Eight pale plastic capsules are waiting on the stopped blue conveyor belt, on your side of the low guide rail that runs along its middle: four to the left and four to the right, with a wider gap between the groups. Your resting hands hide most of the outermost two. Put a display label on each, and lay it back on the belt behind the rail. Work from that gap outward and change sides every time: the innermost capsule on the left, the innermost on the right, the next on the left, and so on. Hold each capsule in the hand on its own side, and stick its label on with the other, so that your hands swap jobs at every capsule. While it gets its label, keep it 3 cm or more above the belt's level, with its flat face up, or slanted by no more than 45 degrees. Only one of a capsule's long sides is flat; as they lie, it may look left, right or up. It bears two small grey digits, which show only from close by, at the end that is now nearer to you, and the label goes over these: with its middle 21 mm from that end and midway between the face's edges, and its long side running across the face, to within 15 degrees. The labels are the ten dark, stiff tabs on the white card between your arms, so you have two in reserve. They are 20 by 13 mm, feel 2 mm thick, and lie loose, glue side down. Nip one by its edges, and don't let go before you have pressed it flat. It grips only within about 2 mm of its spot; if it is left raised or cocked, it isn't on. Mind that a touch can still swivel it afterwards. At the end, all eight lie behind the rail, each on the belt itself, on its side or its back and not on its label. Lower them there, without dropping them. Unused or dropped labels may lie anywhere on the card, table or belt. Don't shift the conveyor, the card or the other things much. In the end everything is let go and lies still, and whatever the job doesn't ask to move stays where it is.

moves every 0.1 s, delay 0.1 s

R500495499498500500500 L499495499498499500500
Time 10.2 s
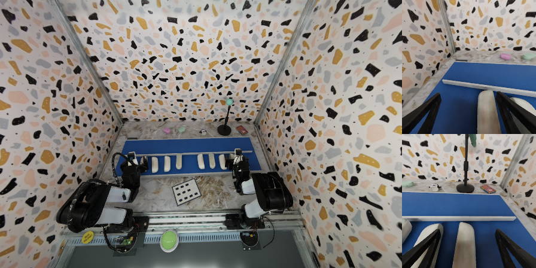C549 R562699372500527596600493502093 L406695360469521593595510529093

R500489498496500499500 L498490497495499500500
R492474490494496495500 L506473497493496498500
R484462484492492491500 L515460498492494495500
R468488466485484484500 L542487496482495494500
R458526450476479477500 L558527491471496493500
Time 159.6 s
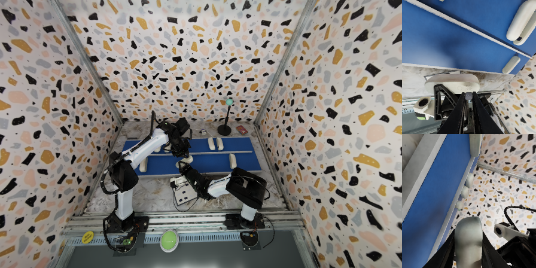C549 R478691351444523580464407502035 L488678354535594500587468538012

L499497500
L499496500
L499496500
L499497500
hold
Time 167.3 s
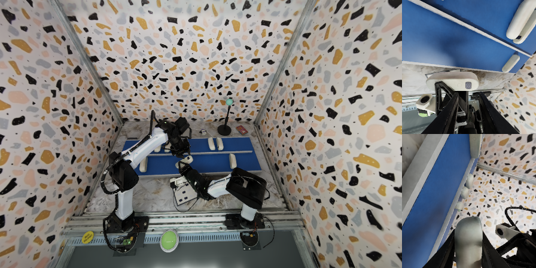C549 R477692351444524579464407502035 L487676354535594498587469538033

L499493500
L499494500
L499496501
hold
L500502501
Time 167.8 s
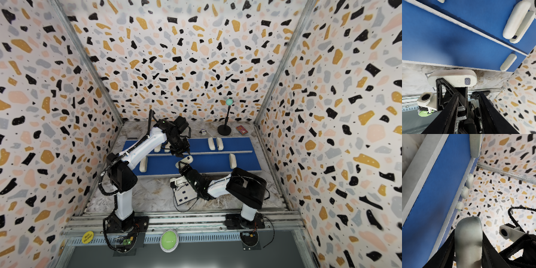C549 R477692351444524579464407502035 L487673353536593500587467537033

L500502501
L500502501
L500502501
hold
hold
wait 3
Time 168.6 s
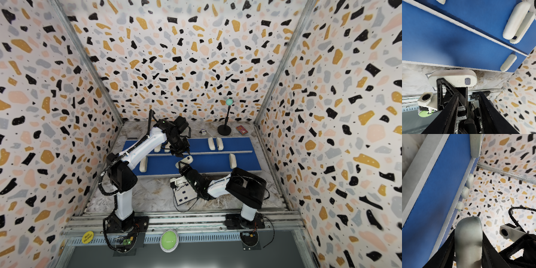C549 R477692351444524579464407502035 L487673354536593500587467537033

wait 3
L493498500
L485495501500501501500
R509501504495504502490 L463497504505504505500
R518503509491508504490 L444500506509507509500
R542506520479519510490 L429508507514510514500
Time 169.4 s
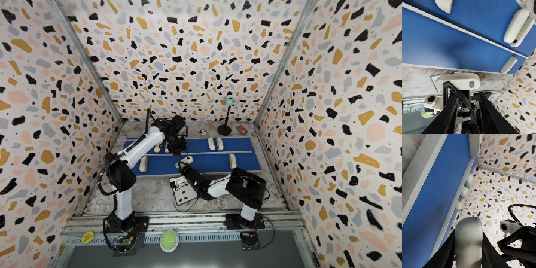C549 R478692351444524580465406504035 L481674356534594502588468536033

R563506529470528515490 L424513510517513517500
R578504533462535520490 L425519513519516519525
R583508531458539521490 L427522517519517520525
R579507528456540524490 L428522518518516519514
R575504524456541527490 L428520519518515518500
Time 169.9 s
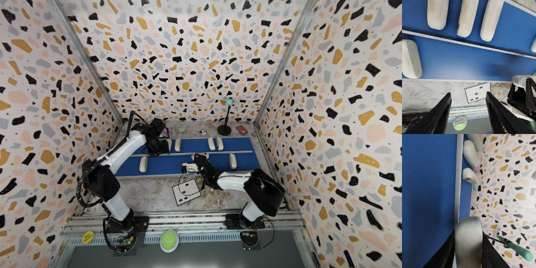C549 R503692366470545584495411545035 L450680358516598514596482522058

R572501525460544531490 L430520515514512516500
R570500526464547532490 L431520511512508515500
R563513523465548530490 L442519506508505512500
R557529520464547527490 L451518501505502509500
R553540514461547526490 L467512500503501506500
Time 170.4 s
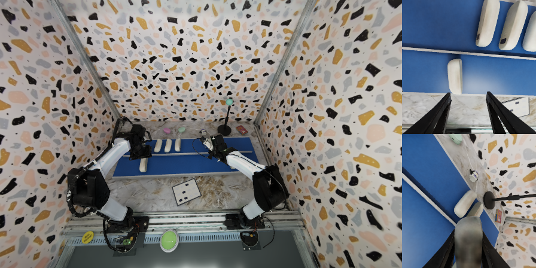C549 R532690385496570571558443558035 L422689359501597523599496514058

R551539510460548525490 L478509499502501504500
R551526523468545523490 L490504500502501503500
R552515535475542520490 L496502500502502502500
R543517536482531514490
R533522532486522509490
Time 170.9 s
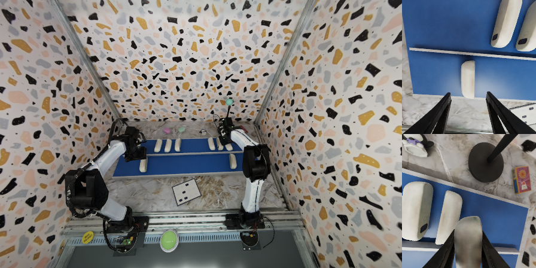C549 R554701405508590543595480525035 L415692359497597523599499514058

R514529509485511505490 L499502499
R501530494485505502490 L499502498
R494522485486501502490 L499501499
R494513485489500501490
R495506487492500501490
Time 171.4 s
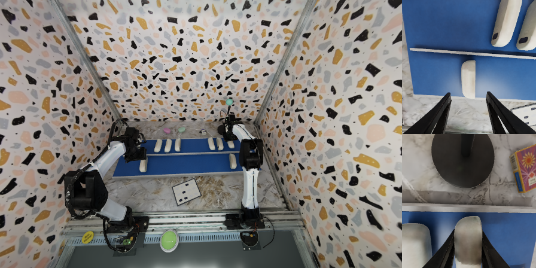C549 R561711414510594533598486512036 L415692358497597524599500513058

R495505487492500501490
R495505487493500501490
R495505487493500501490
R495505487493500501490
R495505487493500501490
R495505487493500501490
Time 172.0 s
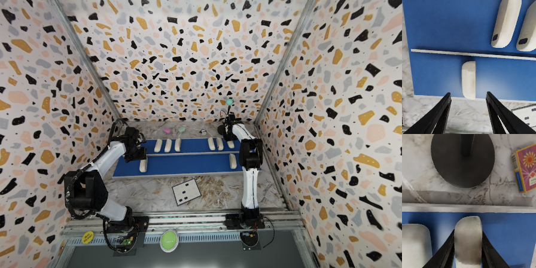C549 R561711414510594532598486512036 L415692358496597525599500513058

R496505488493499501490
R499504490495499501490
R501503493496500500490
R502502495
R502501497
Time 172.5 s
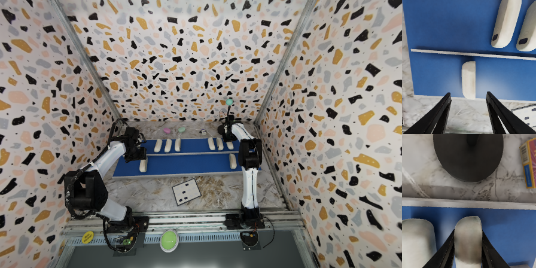C549 R560712411509596527598487513036 L415692358496597525599500513058

R502501498
R502501499
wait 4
R500503499 L498511503500500495500
R500505499 L496521507501500491500
R500505499500500500517 L495532511501500488500
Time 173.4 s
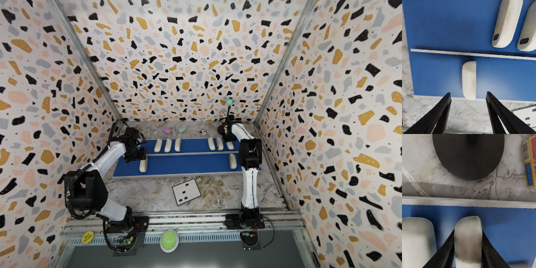C549 R560712411509596527598487513036 L414694358497597525599499514058

R501504499500500500517 L500538516502502488500
R501504500500500500513 L505537518502503490500
R500503501 L508534518502503493500
R499492500503499500500 L508525517503502495500
R499482499505499501500 L506520515503501496500
